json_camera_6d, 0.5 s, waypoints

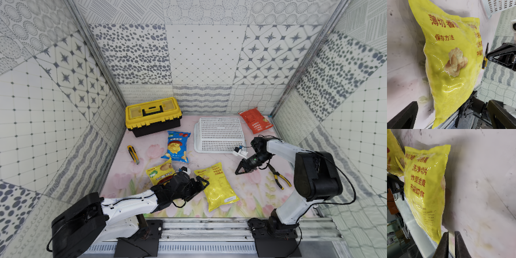R 240 236 747, -65 65 40, 65 20 73, 7. L 40 294 690, 74 16 65, 56 -67 -48, 91. Camera 799, 0 -63 -78
{"right": {"position": [0.240, 0.236, 0.747], "rotation": [-0.390, -0.735, 0.555, 0.653, 0.204, 0.730], "gripper": 0.007}, "left": {"position": [0.040, 0.294, 0.690], "rotation": [-0.358, -0.723, 0.591, 0.565, -0.672, -0.479], "gripper": 0.091}}

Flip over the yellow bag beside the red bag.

{"right": {"position": [0.233, 0.261, 0.751], "rotation": [-0.344, -0.713, 0.611, 0.581, 0.349, 0.735], "gripper": 0.006}, "left": {"position": [0.040, 0.294, 0.690], "rotation": [-0.358, -0.723, 0.591, 0.565, -0.672, -0.480], "gripper": 0.092}}
